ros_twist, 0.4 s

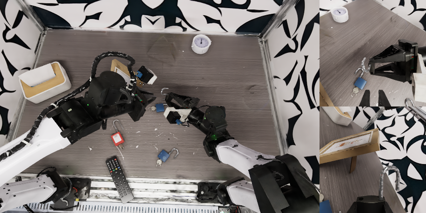R 322 -89 151, 63 76 -15, 60 -36 71, 31. L 289 -20 238, 45 -68 -58, -76 -63 14, 13. Camera 66 -47 777, 34 0 -94, 3 -100 1

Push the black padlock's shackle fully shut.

right_twist: {linear: {x: 0.011, y: 0.010, z: 0.011}, angular: {x: 0.00, y: -0.26, z: 0.07}}
right_gripper: {position: 0.000}
left_twist: {linear: {x: 0.002, y: -0.004, z: 0.000}, angular: {x: 0.01, y: 0.00, z: 0.00}}
left_gripper: {position: 0.012}
